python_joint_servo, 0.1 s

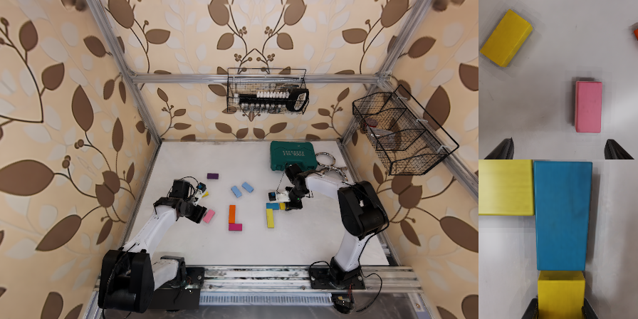R joints 21 106 65 -45 -10 -68, 302 -158 15, 0 20 -98, 100 -1 0, 29. L joints -5 67 38 -38 10 22, 250 255 75, 36 -20 -91, -48 -88 0, 73. Camera -127 59 889, 63 1 -77, 1 -100 -1
right.servo_j([0.359, 1.851, 1.129, -0.778, -0.181, -1.195])
right.gripper.move(0.029)
left.servo_j([-0.091, 1.177, 0.664, -0.666, 0.169, 0.380])
left.gripper.move(0.073)

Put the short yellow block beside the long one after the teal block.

right.servo_j([0.360, 1.847, 1.136, -0.783, -0.185, -1.195])
right.gripper.move(0.000)
left.gripper.move(0.072)
